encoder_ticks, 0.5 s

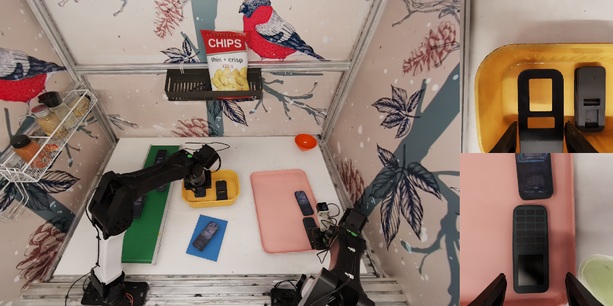R joints -35 59 26 -33 -16 -40, 205 -392 47, 47 1 -88, 12 -99 5, 58. L joints -36 116 94 -54 -13 -43, 381 69 91, 34 5 -94, 14 -99 -1, 46. Camera -131 -86 847, 68 4 -74, 4 -100 -1
1652,2718,2344,1667,1862,1590,58,1635,3367,3122,1438,1898,1561,46

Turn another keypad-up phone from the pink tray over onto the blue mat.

1657,2752,2318,1706,1859,1590,58,1557,3183,2954,1445,1927,1663,36
